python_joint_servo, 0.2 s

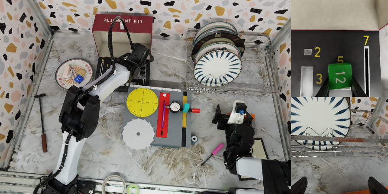R joints 3 88 10 61 8 -1, 351 -310 88, 96 -9 -26, -8 -100 5, 93. L joints -26 133 108 -39 -13 -24, 514 103 54, 50 2 -87, 3 -100 0, 33. Camera -7 22 887, 43 2 -90, 8 -100 1
right.servo_j([0.055, 1.535, 0.177, 1.067, 0.136, -0.022])
right.gripper.move(0.093)
left.servo_j([-0.457, 2.322, 1.883, -0.680, -0.235, -0.426])
left.gripper.move(0.033)

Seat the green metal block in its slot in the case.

left.servo_j([-0.457, 2.323, 1.870, -0.665, -0.235, -0.425])
left.gripper.move(0.000)
